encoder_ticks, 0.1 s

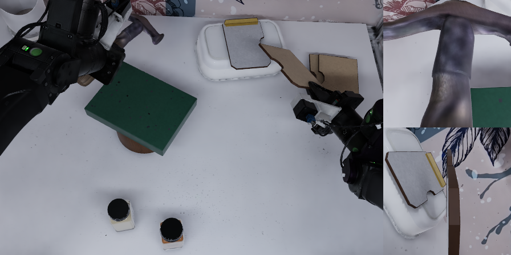R joints -9 88 36 39 -32 -68, 425 -277 176, 88 42 -20, 38 -39 84, 5. L joints -20 98 93 -39 -3 15, 450 144 247, 68 -19 -71, -47 -86 -22, 31. Camera -12 4 833, 45 -3 -89, 1 -100 4
1946,3051,2458,2487,1682,1279,5,1820,3164,3106,1599,2010,2214,31

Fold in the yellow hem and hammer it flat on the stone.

1924,3078,2499,2432,1773,1170,0,1820,3164,3106,1599,2010,2214,1
